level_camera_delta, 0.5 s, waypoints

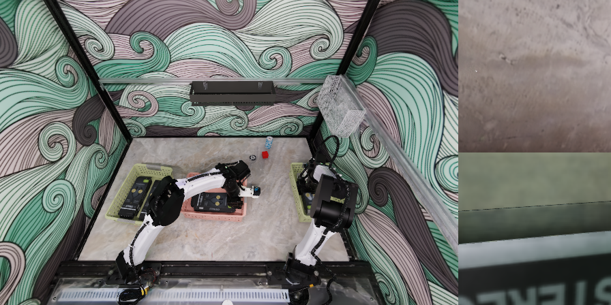R 388 857 476, 19 97 15, 98 -18 -3, 80. L 43 855 426, 29 96 -4, -6 -2 -100, 57. Camera 883, 0 76 65, 100 1 0

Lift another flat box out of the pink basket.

R493438500501500502499 L484395500498500471493
